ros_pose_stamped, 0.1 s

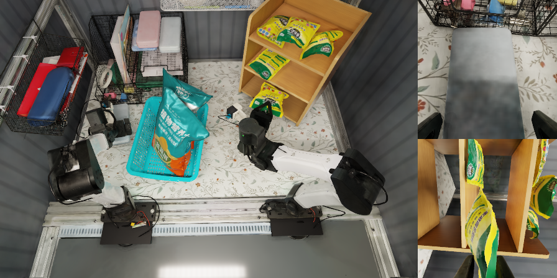R 301 -204 234, 88 -47 -6, 6 -1 100, 21. L 354 390 51, 69 9 -72, 14 -99 1, 89. Camera -186 -5 936, 46 1 -89, -2 -100 -2
right_pose: {position: {x: 0.3006, y: -0.2039, z: 0.2344}, orientation: {x: 0.621, y: 0.380, z: 0.344, w: 0.593}}
right_gripper: {position: 0.0206}
left_pose: {position: {x: 0.3541, y: 0.3896, z: 0.0512}, orientation: {x: -0.924, y: -0.068, z: -0.376, w: 0.022}}
left_gripper: {position: 0.0895}

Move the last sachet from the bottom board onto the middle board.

right_pose: {position: {x: 0.3425, y: -0.2419, z: 0.2352}, orientation: {x: 0.634, y: 0.370, z: 0.327, w: 0.595}}
right_gripper: {position: 0.0000}
left_pose: {position: {x: 0.3541, y: 0.3895, z: 0.0513}, orientation: {x: -0.923, y: -0.067, z: -0.377, w: 0.022}}
left_gripper: {position: 0.0898}
